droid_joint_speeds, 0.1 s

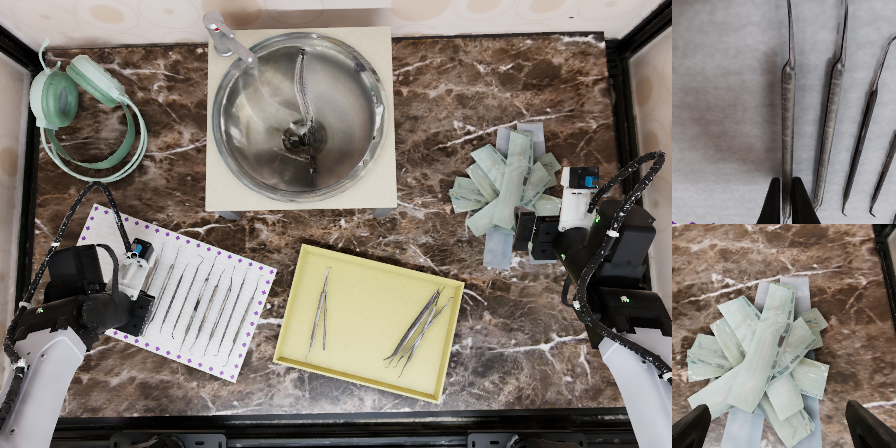R joints -5 89 54 -16 -3 -5, 401 -332 115, 63 0 -78, 1 -100 1, 94. L joints 14 93 48 -40 1 34, 259 368 25, 8 0 -100, -34 -94 -3, 6. Camera 282 2 885, 13 1 -99, -1 -100 -2

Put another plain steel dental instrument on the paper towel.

[0.00, 0.00, 0.00, 0.00, 0.00, 0.00, 0.00, 0.03, 0.01, 0.00, -0.01, 0.04, 0.04, 1.00]
